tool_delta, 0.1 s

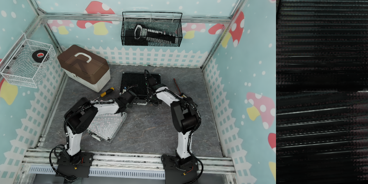R 127 916 489, 3 97 22, 99 0 -14, 25. L -67 927 509, 5 75 66, 100 -1 -6, 49. Camera 945, 1 85 53, 100 -2 0

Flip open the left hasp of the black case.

R500500500500500500475 L503499500501502500498
